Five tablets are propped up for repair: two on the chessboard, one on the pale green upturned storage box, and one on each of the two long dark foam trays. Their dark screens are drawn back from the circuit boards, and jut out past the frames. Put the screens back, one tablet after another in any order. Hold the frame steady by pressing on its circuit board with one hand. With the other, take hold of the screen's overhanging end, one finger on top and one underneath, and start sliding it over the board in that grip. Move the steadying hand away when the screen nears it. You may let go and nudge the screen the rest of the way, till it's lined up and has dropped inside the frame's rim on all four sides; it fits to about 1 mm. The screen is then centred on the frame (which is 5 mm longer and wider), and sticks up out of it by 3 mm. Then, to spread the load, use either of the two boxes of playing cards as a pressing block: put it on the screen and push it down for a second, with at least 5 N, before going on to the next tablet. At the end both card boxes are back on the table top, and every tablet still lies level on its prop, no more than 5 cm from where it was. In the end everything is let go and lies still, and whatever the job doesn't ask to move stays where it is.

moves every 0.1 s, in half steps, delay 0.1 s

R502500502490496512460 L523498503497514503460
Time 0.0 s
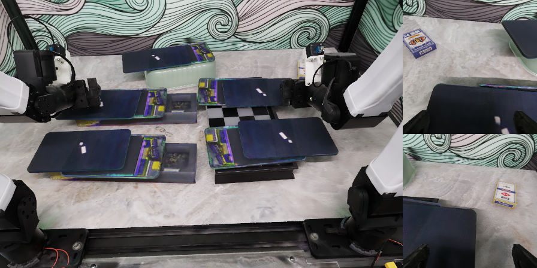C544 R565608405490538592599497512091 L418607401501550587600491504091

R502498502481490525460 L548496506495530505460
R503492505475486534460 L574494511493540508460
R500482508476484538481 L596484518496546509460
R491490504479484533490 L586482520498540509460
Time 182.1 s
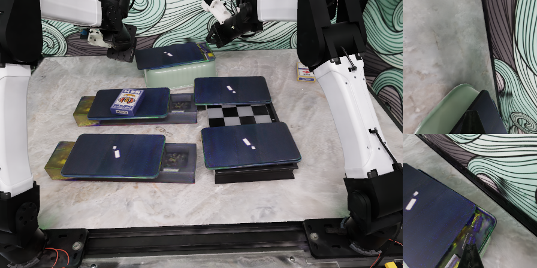C544 R504600458436557551564503576000 L443604445493572570520433571000

L473546489488478511500
L481538498492484508500
L486534503495488505500
L487532507495490505500
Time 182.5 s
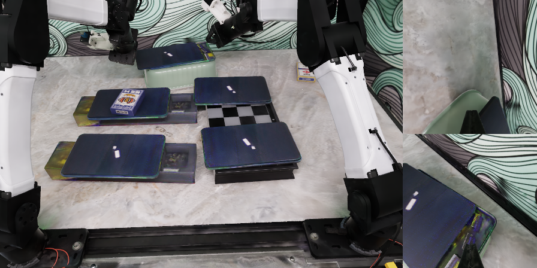C544 R504600458436557551564503576000 L441607443485574565516437576000

L491528506495494503500
L495516503
hold
L500494502
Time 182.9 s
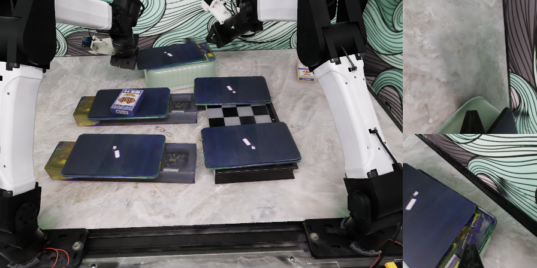C544 R504600458436557551564503576000 L440611443482576563515439578000

L502494502
L502496502
hold
hold
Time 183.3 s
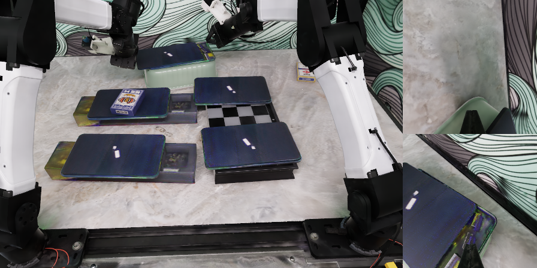C544 R504601458436558551564503576000 L440611443481576563515439578000

hold
L506500501
L511500504
L513500505
L515504505
L522510506
L524516505
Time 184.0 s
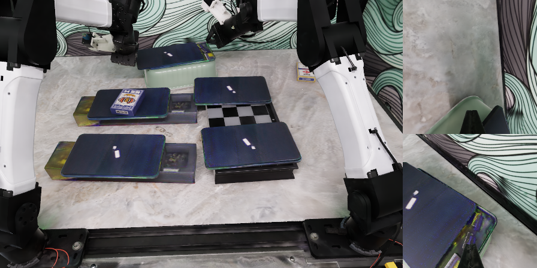C544 R504601458436558551564503576000 L441609445482575564514438577000

L519514504
L515512503
L515512503
L517512502
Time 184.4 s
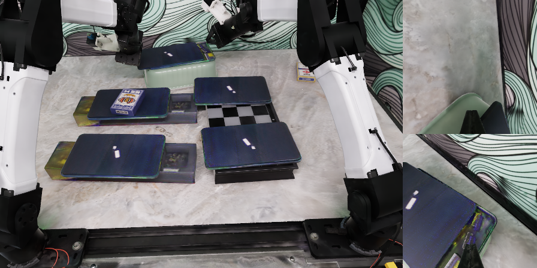C544 R504601458436558551564503576000 L443609446481575564514438577000

L521512502
L525514501
L523514501
L520516498
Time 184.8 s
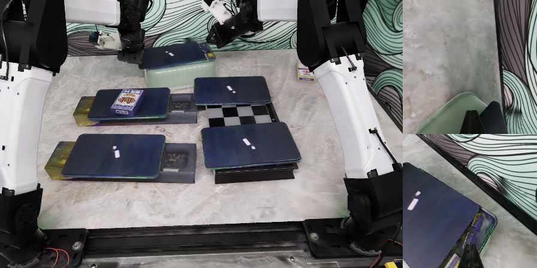C544 R504601458437558551565503576000 L445609447480574564514437577000

L515516495
L511518494
L511518494
L511518494
L511516495
L511516495
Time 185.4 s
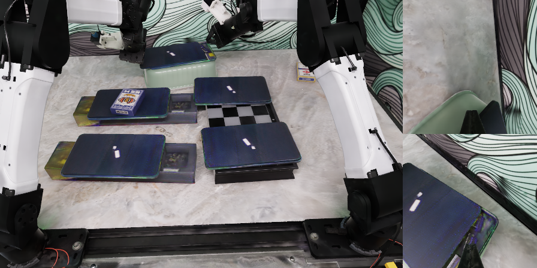C544 R504601458437558551565503576000 L446609448480574564514437577000

L509514496
L505512495
L501508496
L502504498
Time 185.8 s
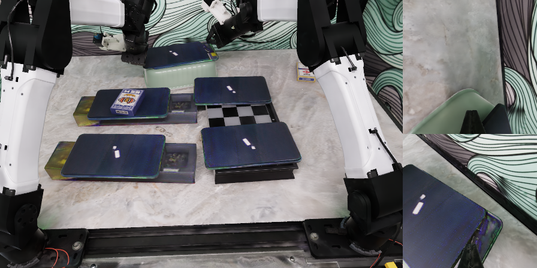C544 R504601458437558551565503576000 L447610447480575563514438577000

hold
hold
R526500507
R548500512
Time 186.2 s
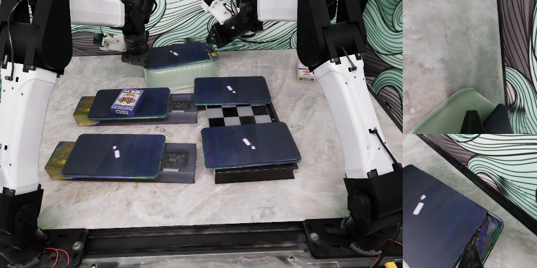C544 R504601458437558551564503576000 L447610447481575563514439578000

R547500510
R551506509
R542510505
R524512499
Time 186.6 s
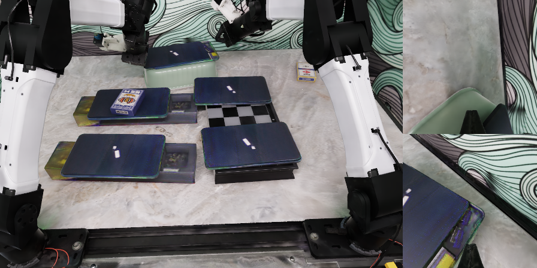C544 R512601461438558553566502575000 L447610447481575563514439578000

R511522494497494503500
R500532492497496503500
R496540491497496503500
R494542491
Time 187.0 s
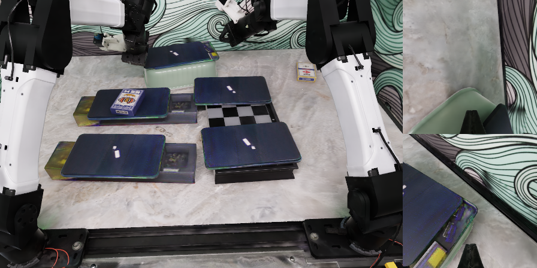C544 R515602462438558553566501575000 L447610447481575563514439578000

R490536492
R490530494
R490522494
R490520494
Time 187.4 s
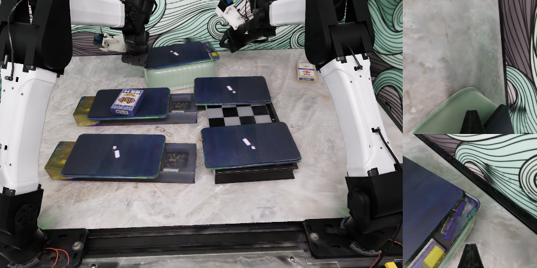C544 R515606461438558553566502575000 L447611447482576563515439578000

R489522494
R490522494
R490520492
R490518490
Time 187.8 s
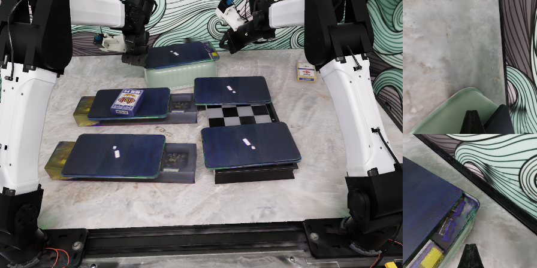C544 R514607462438558553566501575000 L447611447482576563515439578000

R490516490
R492514492
R492514492
R494510493
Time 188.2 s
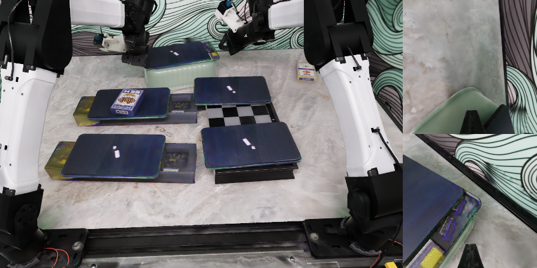C544 R514608461438558553566501575000 L447611447482576563515439578000

R495506495
R495502497
hold
hold
